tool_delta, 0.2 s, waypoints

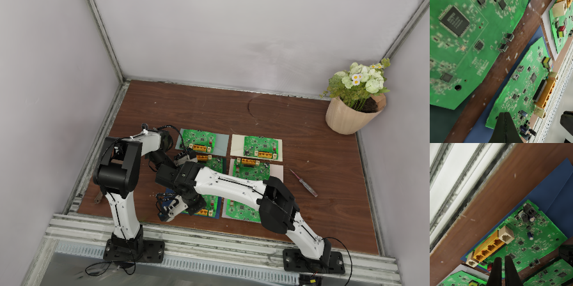R -67 894 303, 0 100 1, -57 -1 82, 5. L -104 931 396, 55 74 -39, 45 -66 -60, 2. Camera 959, 1 84 54, 100 -2 0

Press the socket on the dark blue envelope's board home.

R507504507497499497499 L497507498496500499499
